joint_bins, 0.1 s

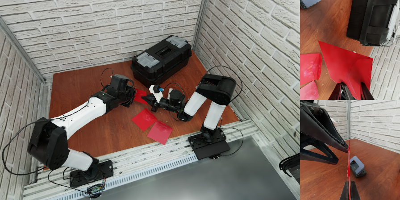R joints 42 93 14 78 -8 -1, 266 -32 160, 63 77 -3, 77 -63 0, 2. L joints -46 78 55 -17 -1 -91, 279 19 196, 54 -54 -64, 46 -45 77, 27. Camera -274 96 877, 57 -17 -80, -29 -96 0

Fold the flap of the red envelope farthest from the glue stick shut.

128 127 128 127 129 128 0 128 128 128 128 128 128 76
